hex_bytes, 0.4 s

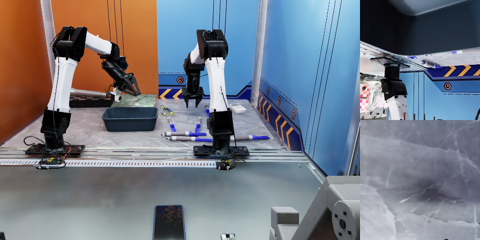R 61 429 1405, -2 94 34, 99 -2 11, 41. L -195 330 1268, 70 63 -33, 42 1 91, 24. Camera 491, 0 34 94, 100 0 0

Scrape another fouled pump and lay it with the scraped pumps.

61D5F377381D8127988C5800800800800800800FFF
